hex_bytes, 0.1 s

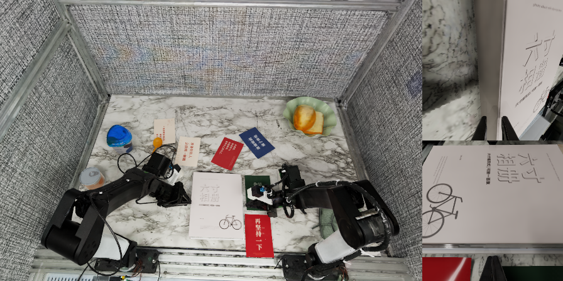R 139 902 324, -85 53 0, 2 2 100, 0. L -88 882 328, 63 77 -4, 77 -63 -1, 14. Camera 933, 0 83 56, 100 0 0

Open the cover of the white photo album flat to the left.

80F7FE816800800800FFF8047DD816800800800DA2
